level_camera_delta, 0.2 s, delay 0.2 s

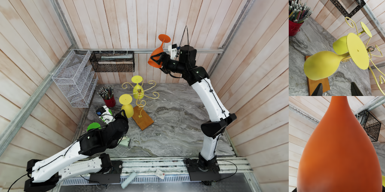R 63 393 572, -78 18 60, 46 82 34, 80. L -129 556 330, 6 35 94, 71 -68 21, 37. Camera 882, 0 78 63, 100 0 0

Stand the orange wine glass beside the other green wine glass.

R468515454473506502490 L519464507527496493499
